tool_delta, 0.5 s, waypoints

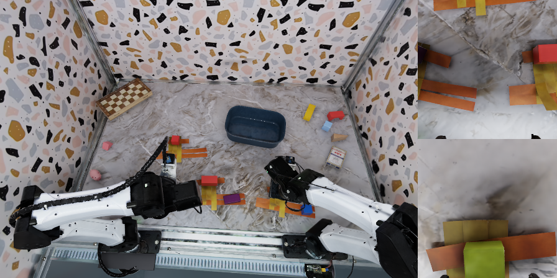R 248 854 318, 9 94 32, 98 -3 -21, 54. L -129 722 276, 0 84 54, 100 2 -3, 55. Camera 893, -2 84 54, 100 2 0

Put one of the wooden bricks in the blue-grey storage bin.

R499500515501500498499 L500500500500500500499
